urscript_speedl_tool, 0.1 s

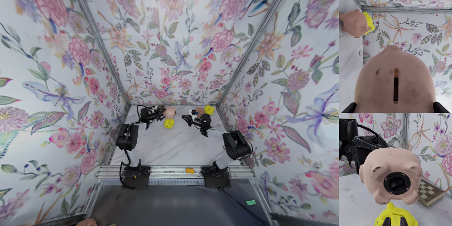R 121 647 506, -90 1 44, 44 1 90, 10. L -40 649 555, 93 1 37, 0 -100 1, 75. Camera 885, 0 76 65, 100 0 0

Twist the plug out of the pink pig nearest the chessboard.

speedl(in_tool([-0.007, -0.004, 0.078, 0.13, 0.02, 0.14]), a=5) # right
rq_move(230) # right
speedl(in_tool([0.000, 0.000, 0.000, 0.00, 0.00, 0.00]), a=5) # left
rq_move(162) # left
